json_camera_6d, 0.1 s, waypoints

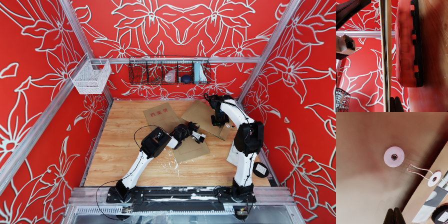R 348 96 906, 29 64 71, 95 -12 -28, 0. L 225 89 966, 82 -42 38, 0 66 75, 3. Camera 881, -1 -65 -76
{"right": {"position": [0.348, 0.096, 0.906], "rotation": [0.097, -0.761, 0.641, 0.951, -0.118, -0.285], "gripper": 0.000}, "left": {"position": [0.225, 0.089, 0.966], "rotation": [0.566, 0.617, -0.546, 0.000, 0.663, 0.749], "gripper": 0.003}}

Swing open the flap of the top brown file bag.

{"right": {"position": [0.349, 0.104, 0.920], "rotation": [0.104, -0.749, 0.654, 0.925, -0.170, -0.341], "gripper": 0.000}, "left": {"position": [0.225, 0.088, 0.965], "rotation": [0.558, 0.620, -0.551, -0.006, 0.667, 0.745], "gripper": 0.000}}
